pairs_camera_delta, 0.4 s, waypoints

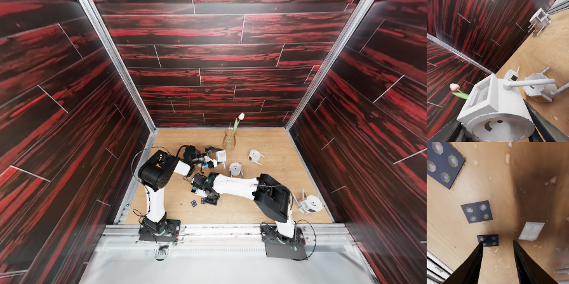R -2 321 736, 2 60 80, 25 -77 58, 49. L 45 82 763, 99 -13 10, 9 96 28, 72. Camera 795, -1 -63 -78

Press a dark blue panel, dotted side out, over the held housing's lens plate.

R: position x=+1 y=+7 z=-11 rotation rx=-1.6 ry=-0.6 rz=-0.8 grip=+1 | L: grip=-41
